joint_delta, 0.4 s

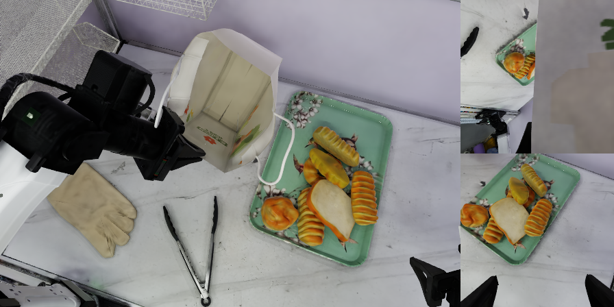R joints -28 72 67 -58 -36 -48, 301 -340 215, 59 35 -73, 51 -86 -1, 92. L joints -16 91 103 -71 30 -83, 328 123 301, 30 -61 -74, 75 -33 58, 1. Camera 144 6 789, 38 12 -92, 30 -95 0

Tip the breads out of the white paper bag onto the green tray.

L635446464312635399499
